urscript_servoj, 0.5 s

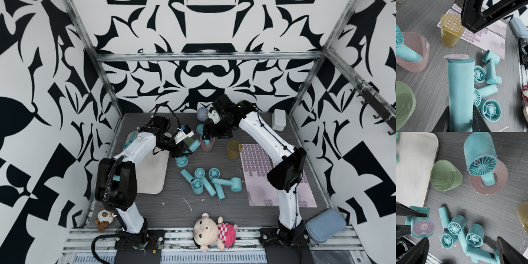R joints 35 121 129 -75 -12 20, 382 -6 219, 19 39 -90, 31 -89 -32, 78. L joints -13 99 76 -46 50 42, 339 100 166, 4 -80 -60, -91 -28 31, 22. Camera -119 66 887, 62 -1 -78, -1 -100 0
servoj([0.6149, 2.1150, 2.2557, -1.3148, -0.2050, 0.3486]) # right
rq_move(34) # right
servoj([-0.2215, 1.7292, 1.3251, -0.8064, 0.8805, 0.7403]) # left
rq_move(192) # left

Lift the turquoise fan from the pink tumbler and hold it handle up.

servoj([0.6326, 2.3124, 2.4111, -1.1450, 0.0562, 0.0005]) # right
servoj([-0.0661, 1.7976, 1.4954, -1.0332, 0.6140, 0.6296]) # left
rq_move(224) # left
